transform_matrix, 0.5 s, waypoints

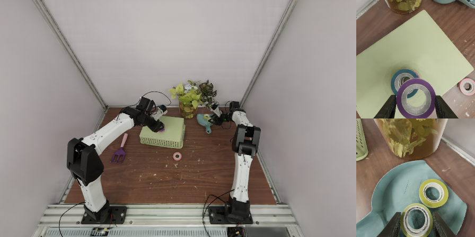R 586 -302 40, 42 66 -62, 82 -57 -5, 41. L 433 61 165, 39 -37 -84, -71 -71 -1, 52. Camera -53 -65 796, 65 1 -76, 0 -100 -1
right matrix: 0.392 0.817 0.423 0.586 0.484 -0.574 0.660 -0.302 0.782 -0.054 -0.620 0.040; gripper: 0.041
left matrix: 0.589 -0.709 0.387 0.433 -0.602 -0.705 -0.374 0.061 0.538 -0.013 -0.843 0.165; gripper: 0.052

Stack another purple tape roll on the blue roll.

right matrix: 0.390 0.817 0.425 0.587 0.485 -0.574 0.660 -0.302 0.783 -0.051 -0.620 0.041; gripper: 0.000
left matrix: 0.599 -0.716 0.359 0.454 -0.617 -0.698 -0.363 0.066 0.511 -0.004 -0.860 0.138; gripper: 0.011
